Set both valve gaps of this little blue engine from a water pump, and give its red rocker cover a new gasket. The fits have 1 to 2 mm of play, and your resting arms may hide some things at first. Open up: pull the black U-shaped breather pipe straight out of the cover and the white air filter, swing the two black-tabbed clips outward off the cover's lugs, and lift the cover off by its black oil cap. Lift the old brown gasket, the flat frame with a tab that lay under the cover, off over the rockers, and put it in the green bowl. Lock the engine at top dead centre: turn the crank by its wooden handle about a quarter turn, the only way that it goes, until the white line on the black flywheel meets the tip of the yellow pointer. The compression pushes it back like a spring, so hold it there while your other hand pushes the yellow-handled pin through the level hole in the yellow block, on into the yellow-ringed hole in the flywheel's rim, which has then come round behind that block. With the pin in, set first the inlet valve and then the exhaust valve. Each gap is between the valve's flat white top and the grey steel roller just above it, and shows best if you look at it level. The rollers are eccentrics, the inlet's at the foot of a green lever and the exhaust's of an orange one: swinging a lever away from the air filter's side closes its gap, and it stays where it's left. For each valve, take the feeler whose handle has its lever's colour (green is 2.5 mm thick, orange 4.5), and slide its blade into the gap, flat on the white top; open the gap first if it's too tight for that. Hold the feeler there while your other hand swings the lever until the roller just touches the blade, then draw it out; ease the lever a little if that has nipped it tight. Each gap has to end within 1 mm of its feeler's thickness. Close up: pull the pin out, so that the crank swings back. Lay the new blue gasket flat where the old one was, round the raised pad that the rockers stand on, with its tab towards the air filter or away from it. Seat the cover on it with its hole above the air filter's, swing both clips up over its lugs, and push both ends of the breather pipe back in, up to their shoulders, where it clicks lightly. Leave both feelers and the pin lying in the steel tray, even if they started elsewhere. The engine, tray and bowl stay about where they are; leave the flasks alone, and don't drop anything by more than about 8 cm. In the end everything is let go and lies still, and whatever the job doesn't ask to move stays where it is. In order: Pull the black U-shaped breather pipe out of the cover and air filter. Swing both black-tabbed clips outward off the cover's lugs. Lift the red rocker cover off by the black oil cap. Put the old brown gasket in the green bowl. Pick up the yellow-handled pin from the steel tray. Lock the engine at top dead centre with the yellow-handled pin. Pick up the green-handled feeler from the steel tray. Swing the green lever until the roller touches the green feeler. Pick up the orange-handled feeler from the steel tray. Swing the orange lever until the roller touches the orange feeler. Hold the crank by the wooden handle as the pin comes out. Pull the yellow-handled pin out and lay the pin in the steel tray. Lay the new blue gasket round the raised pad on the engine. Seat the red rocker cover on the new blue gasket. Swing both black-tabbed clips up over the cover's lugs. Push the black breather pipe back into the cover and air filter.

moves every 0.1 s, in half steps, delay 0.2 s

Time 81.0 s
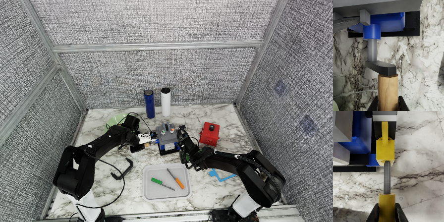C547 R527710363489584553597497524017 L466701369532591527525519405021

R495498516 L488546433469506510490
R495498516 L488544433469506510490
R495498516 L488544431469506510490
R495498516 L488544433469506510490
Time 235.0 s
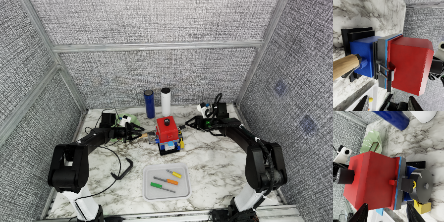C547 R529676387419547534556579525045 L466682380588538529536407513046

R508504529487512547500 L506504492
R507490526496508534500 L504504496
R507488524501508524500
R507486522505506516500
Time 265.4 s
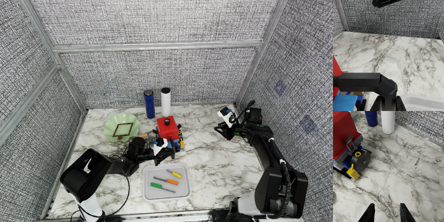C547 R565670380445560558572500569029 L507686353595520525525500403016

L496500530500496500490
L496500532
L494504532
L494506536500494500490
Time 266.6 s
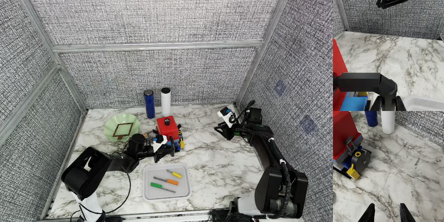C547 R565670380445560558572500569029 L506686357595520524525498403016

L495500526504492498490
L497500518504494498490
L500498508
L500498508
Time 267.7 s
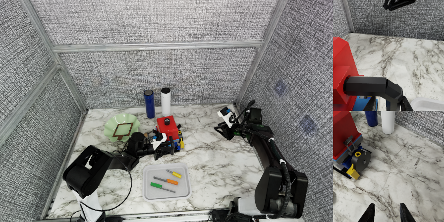C547 R565670380445560558572500569029 L506685361594518528528501404033

L445502473494504502500
L421500472492498508500
L411496473487494511500
L426498470485496511500
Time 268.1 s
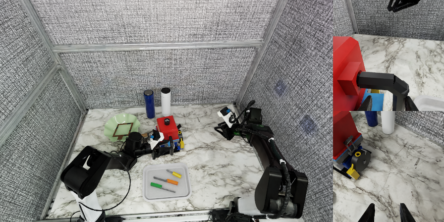C547 R565670380445560558572500569029 L498684362593518532532502405038

L430508470481492515500
L427522474473488521500
L433526476471488520500
L429526480471484520500
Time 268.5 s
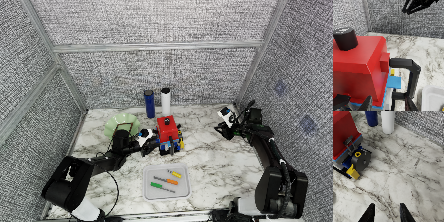C547 R565670380445560558572500569029 L485678364588522541541505409038

L425526486469482520500
L433520486471482518500
L429512488473480519500
L427510486471480518500
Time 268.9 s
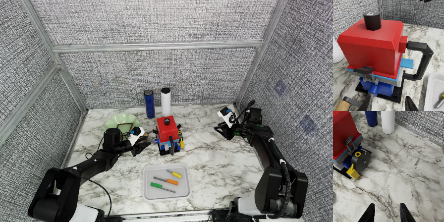C547 R565670380445560558572500569029 L472678365580533550553502415038

L433512484473482517500
L431510486471480516500
L431510482471480514500
L429506484471480514500
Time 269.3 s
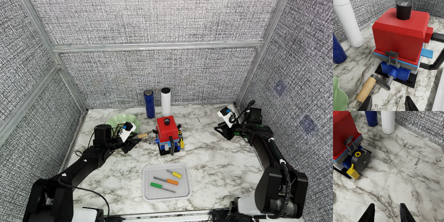C547 R565670380445560558572500569029 L460676368569543558563502423038

L427502486471478512500
L433502484471480510500
L441504483473484509500
L457508480476488507500
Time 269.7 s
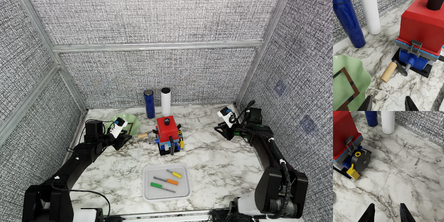C547 R565670380445560558572500569029 L447674372557552564574502433038

L459496488480490501500
L456482498484490497500
L470488494486494495500
L493504486486500495500
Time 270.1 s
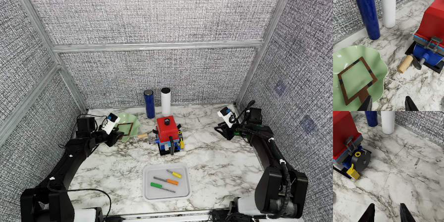C547 R565670380445560558572500569029 L437669374548556567580503440038

L513520475482504495500
L517524475482506493500
L517520477484504493500
L517518479488506493500
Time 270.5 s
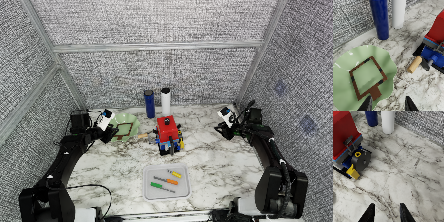C547 R565670380445560558572500569029 L434668375546557568582503442038

L515512481490504495500
L515508485492504496500
L513506489494504496500
L508502494
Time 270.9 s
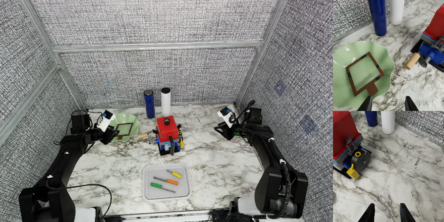C547 R565670380445560558572500569029 L434669373547560565582500442038

L508498496
L506498498
hold
hold
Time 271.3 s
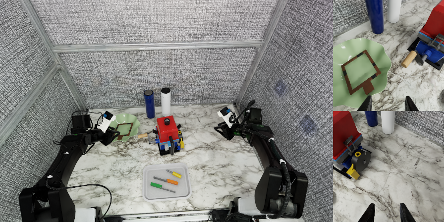C547 R565670380445560558572500569029 L435670372548560564581498441038

hold
hold
hold
hold
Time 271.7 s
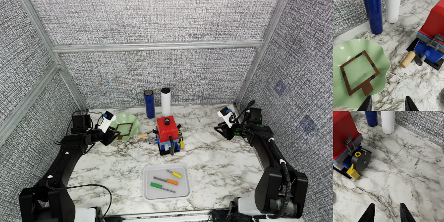C547 R565670380445560558573500569029 L435670372549560564580497441038

hold
hold
hold
hold
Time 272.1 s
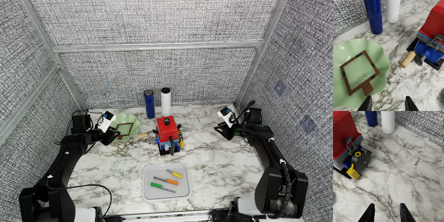C547 R565670380445560558573500569029 L435670372549560564580497441038

hold
hold
hold
hold
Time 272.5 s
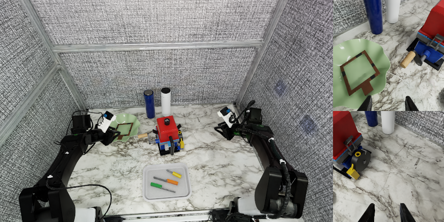C547 R565670380445560558573500569029 L435670372549560564581497441038

done
